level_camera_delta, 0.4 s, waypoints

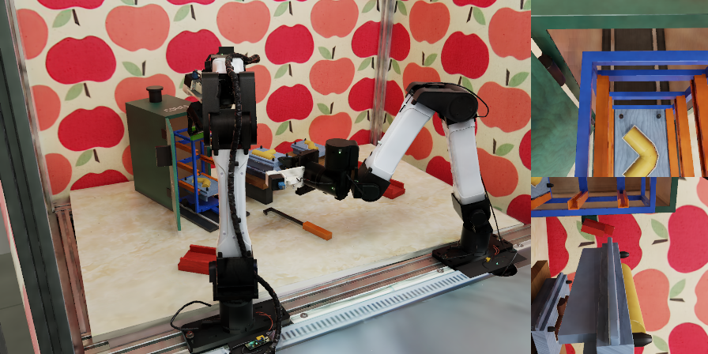R 44 452 1140, -68 -1 73, 1 -100 0, 14. L -168 383 1192, -50 71 50, 71 0 70, 46. Camera 632, 0 40 92, 100 0 0

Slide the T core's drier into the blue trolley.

R466513461499501503486 L503500497500500499484
